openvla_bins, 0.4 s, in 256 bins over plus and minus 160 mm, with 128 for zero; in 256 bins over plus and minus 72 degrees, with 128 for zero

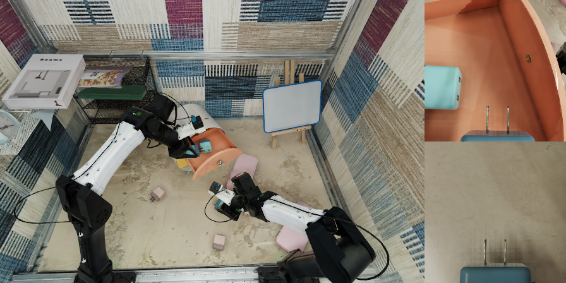R 37 246 878, -56 28 78, 45 -69 57, 41. L -66 30 790, 67 41 63, 24 68 -69, 41. Camera 889, 0 -63 -78

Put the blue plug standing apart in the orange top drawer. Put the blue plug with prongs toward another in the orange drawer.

127 127 128 129 128 128 58 128 128 128 128 128 128 57
